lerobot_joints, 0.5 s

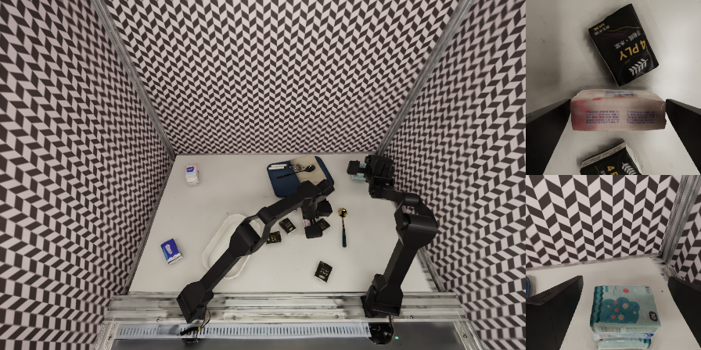R joints -11 117 68 28 0 0, 562 -413 124, 92 -18 -35, -19 -98 -1, 79. L joints -53 145 133 -70 5 33, 304 -123 44, 1 -17 -98, -100 -7 0, 86. Camera -110 67 878, 63 0 -78, -1 -100 -1
{"right_j1.pos": -11.1, "right_j2.pos": 117.0, "right_j3.pos": 68.5, "right_j4.pos": 28.1, "right_j5.pos": -0.3, "right_j6.pos": 0.3, "right_grip.pos": 92, "left_j1.pos": -52.9, "left_j2.pos": 145.1, "left_j3.pos": 133.1, "left_j4.pos": -69.5, "left_j5.pos": 5.3, "left_j6.pos": 32.7, "left_grip.pos": 100}

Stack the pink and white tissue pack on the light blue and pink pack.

{"right_j1.pos": -11.1, "right_j2.pos": 117.0, "right_j3.pos": 68.5, "right_j4.pos": 28.1, "right_j5.pos": -0.3, "right_j6.pos": 0.3, "right_grip.pos": 92, "left_j1.pos": -53.0, "left_j2.pos": 146.1, "left_j3.pos": 133.9, "left_j4.pos": -69.3, "left_j5.pos": 5.3, "left_j6.pos": 32.7, "left_grip.pos": 72}
